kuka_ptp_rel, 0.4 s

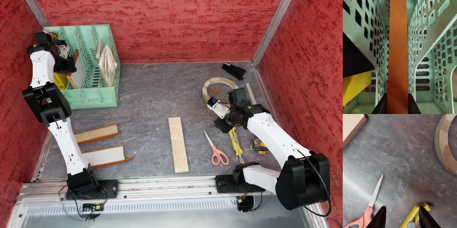R joints 10 64 42 -43 -6 -31, 249 -246 112, 39 16 -91, 65 -75 14, 40. L joints 19 137 136 -60 12 13, 554 460 156, 51 -3 -86, 4 -100 5, 22. Camera -164 -1 848, 53 -3 -85, -4 -100 1

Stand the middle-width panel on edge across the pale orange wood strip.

R: PTP_REL {A1 11.86, A2 1.04, A3 1.30, A4 -0.38, A5 2.88, A6 3.41}
R: GRIP(39.9)
L: PTP_REL {A1 -0.06, A2 -2.28, A3 -10.47, A4 8.95, A5 -0.09, A6 -0.34}
L: GRIP(0.0)
